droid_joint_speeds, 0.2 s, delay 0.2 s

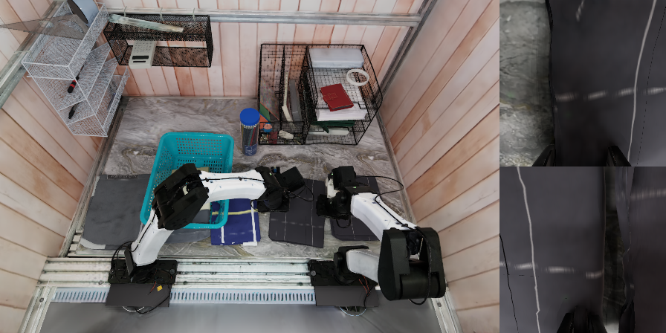R joints 3 67 26 -34 -8 12, 202 -267 19, 25 15 -96, -11 -98 -19, 9. L joints -64 124 91 -43 -5 -58, 217 -108 21, 19 -18 -97, -10 -98 16, 35. Camera -182 -14 909, 53 0 -85, 1 -100 1

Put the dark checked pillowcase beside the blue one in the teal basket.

[0.01, 0.00, 0.00, 0.01, 0.01, 0.02, 1.00, 0.02, 0.02, 0.06, -0.07, 0.00, 0.04, 1.00]
